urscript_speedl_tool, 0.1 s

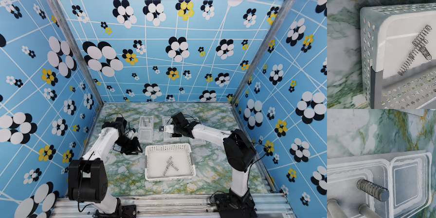R 63 781 512, -33 78 53, -1 -57 82, 15. L -132 738 326, 53 84 -8, 85 -52 12, 30. Camera 878, 1 75 66, 100 -1 0

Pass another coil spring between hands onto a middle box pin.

speedl(in_tool([-0.025, 0.012, 0.002, -0.02, -0.04, 0.06]), a=5) # right
rq_move(255) # right
speedl(in_tool([0.000, 0.000, 0.000, 0.00, 0.00, 0.00]), a=5) # left
rq_move(174) # left
